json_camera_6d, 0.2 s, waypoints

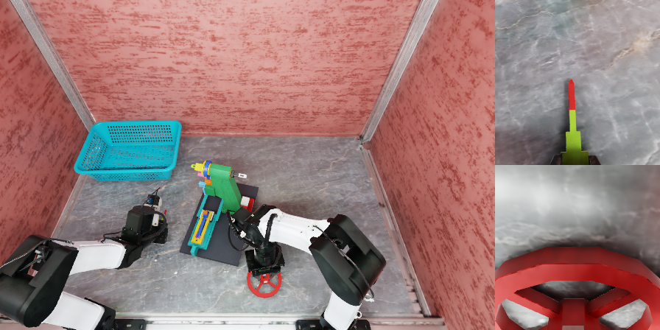R 50 326 831, 4 81 59, 98 -13 12, 28. L -294 197 950, 8 -11 99, 99 10 -6, 16. Camera 882, 1 -63 -78
{"right": {"position": [0.050, 0.326, 0.831], "rotation": [-0.177, -0.573, 0.800, 0.984, -0.135, 0.120], "gripper": 0.028}, "left": {"position": [-0.294, 0.197, 0.950], "rotation": [0.095, -0.989, -0.113, 0.993, 0.103, -0.065], "gripper": 0.016}}

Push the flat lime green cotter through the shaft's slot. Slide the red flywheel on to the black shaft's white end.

{"right": {"position": [0.050, 0.324, 0.829], "rotation": [-0.177, -0.574, 0.800, 0.983, -0.135, 0.121], "gripper": 0.022}, "left": {"position": [-0.295, 0.199, 0.948], "rotation": [0.097, -0.990, -0.105, 0.993, 0.104, -0.062], "gripper": 0.010}}
